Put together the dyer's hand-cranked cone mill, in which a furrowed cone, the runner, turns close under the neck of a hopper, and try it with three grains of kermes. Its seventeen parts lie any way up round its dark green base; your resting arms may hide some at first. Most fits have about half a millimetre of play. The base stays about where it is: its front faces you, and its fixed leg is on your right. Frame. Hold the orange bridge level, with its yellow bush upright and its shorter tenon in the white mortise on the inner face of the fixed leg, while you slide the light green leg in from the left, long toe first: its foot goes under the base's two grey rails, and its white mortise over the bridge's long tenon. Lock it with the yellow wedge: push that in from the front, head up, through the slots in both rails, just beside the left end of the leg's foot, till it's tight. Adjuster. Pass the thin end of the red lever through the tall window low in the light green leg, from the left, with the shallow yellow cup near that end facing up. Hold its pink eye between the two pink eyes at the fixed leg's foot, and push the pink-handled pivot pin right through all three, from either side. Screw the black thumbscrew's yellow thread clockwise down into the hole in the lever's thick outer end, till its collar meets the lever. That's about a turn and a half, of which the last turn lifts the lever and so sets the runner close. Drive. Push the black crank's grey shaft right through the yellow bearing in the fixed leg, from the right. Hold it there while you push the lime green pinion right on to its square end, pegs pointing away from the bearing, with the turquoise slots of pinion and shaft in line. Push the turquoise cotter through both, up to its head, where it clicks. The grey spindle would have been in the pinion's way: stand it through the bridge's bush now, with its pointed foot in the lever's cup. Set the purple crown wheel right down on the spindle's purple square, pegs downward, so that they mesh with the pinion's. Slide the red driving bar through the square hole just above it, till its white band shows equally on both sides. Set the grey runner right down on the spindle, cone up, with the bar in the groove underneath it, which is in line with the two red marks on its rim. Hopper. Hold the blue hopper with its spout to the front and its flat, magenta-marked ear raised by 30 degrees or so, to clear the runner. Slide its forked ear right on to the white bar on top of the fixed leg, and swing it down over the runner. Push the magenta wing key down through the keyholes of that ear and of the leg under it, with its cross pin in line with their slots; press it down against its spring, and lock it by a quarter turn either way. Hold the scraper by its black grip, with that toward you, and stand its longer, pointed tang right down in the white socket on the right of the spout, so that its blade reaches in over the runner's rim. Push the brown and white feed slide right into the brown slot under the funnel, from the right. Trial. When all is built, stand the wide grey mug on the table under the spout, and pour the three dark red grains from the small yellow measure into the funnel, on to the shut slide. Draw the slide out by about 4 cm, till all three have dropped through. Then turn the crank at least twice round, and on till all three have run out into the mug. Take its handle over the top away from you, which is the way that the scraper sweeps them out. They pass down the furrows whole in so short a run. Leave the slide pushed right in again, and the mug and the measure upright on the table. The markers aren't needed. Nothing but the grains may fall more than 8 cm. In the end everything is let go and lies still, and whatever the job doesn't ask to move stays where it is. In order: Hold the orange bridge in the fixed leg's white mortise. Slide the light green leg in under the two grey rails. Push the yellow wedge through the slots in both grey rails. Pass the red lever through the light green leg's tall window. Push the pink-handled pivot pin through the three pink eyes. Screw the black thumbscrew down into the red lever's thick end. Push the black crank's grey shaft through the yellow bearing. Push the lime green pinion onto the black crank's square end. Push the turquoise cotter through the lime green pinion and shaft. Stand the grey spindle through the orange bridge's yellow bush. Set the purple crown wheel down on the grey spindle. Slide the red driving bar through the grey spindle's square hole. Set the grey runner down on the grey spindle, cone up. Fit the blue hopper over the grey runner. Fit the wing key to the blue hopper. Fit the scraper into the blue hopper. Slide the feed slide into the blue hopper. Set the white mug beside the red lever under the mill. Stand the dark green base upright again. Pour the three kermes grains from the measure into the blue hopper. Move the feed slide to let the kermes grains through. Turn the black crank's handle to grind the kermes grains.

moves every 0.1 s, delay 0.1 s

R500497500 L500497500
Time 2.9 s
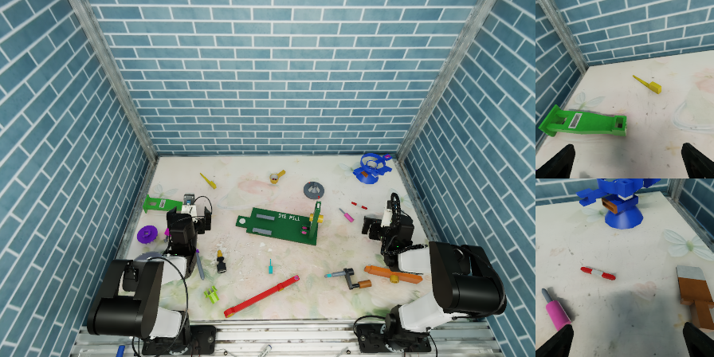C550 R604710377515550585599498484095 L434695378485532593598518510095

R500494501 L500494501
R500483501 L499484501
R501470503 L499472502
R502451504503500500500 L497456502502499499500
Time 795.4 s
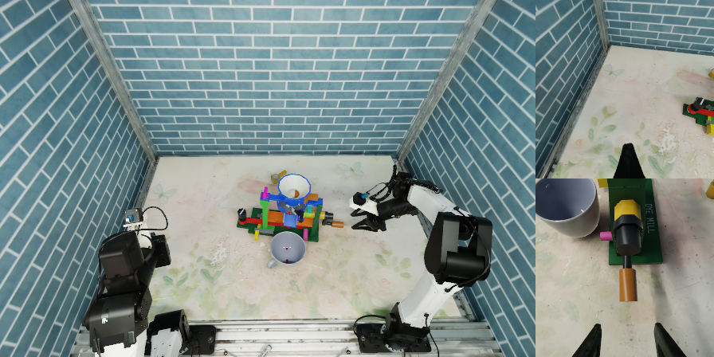C550 R571697367431571511514499599046 L428653330483552584598499520000

R499497500
hold
hold
hold
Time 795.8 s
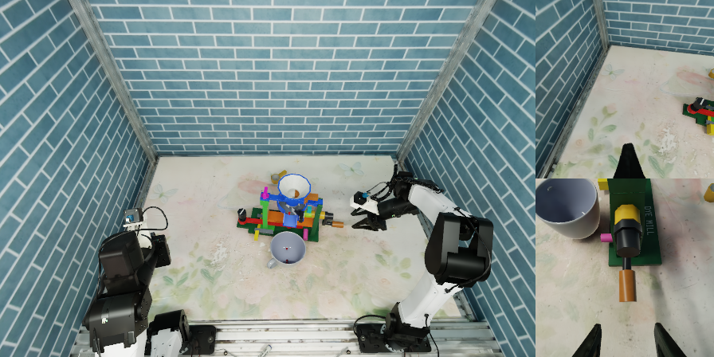C550 R571696367430571511514498599046 L428653330483552584598499520000

hold
hold
hold
hold
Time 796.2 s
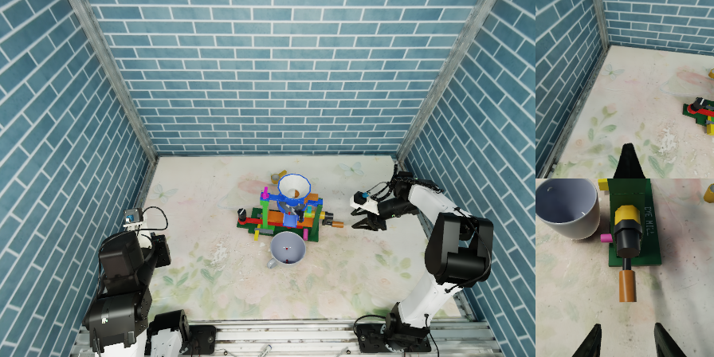C550 R571696367430571511514498599046 L428653330483552584598499520000

hold
hold
hold
hold
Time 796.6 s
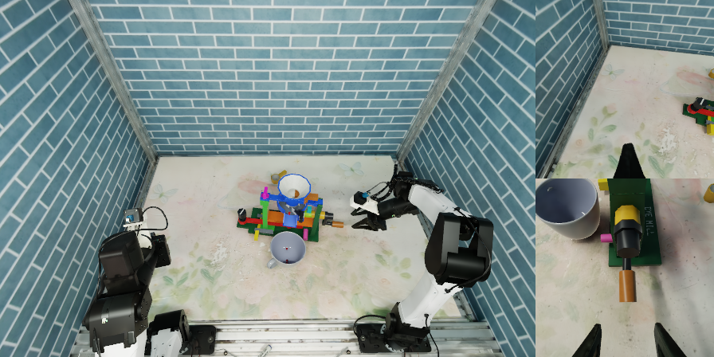C550 R571696367430571511514498599046 L428653330483552584598499520000

hold
hold
hold
hold
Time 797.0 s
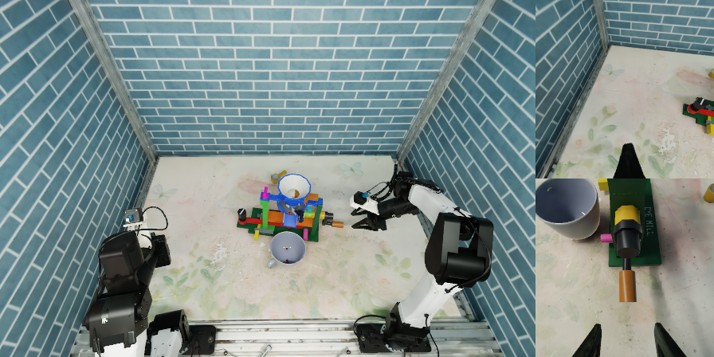C550 R571696367430571512514498599046 L428653330483552584598499520000

done
